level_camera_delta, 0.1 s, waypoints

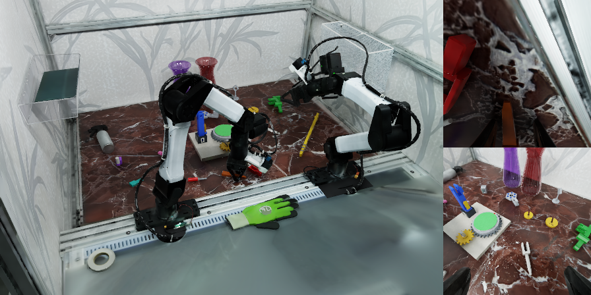R 249 639 1195, -72 46 51, 58 0 82, 93. L 55 845 975, -2 100 -1, -23 -1 -97, 37. Camera 861, 0 60 80, 100 0 0

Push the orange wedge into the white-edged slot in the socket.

R499500500500499500501 L500500505503497499501
